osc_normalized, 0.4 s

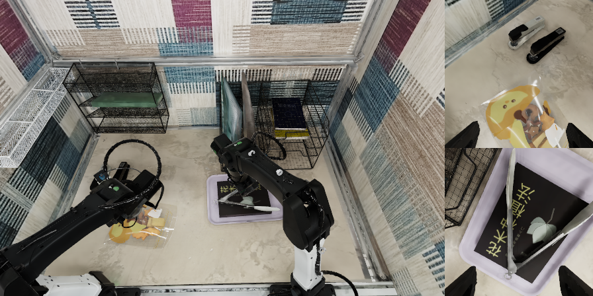R 344 -132 144, 24 -16 -96, -84 -52 -12, 80. L 250 268 194, 47 51 -72, 73 -69 -1, 85. Camera -123 -68 909, 63 0 -77, -2 -100 -2

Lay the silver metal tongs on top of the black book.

[0.000, -0.003, -0.001, 0.000, 0.000, 0.000, -0.74, 0.000, 0.000, 0.000, 0.000, 0.000, 0.000, -0.83]
